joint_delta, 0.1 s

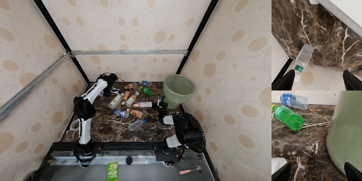R joints 5 90 23 39 12 0, 382 -303 70, 88 -12 -47, -9 -99 9, 95. L joints -20 127 126 -82 -25 71, 446 213 165, 25 35 -90, -97 4 -25, 84. Camera -59 -59 799, 64 -1 -77, -1 -100 1

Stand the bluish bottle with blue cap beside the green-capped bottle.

L464461483469551409501
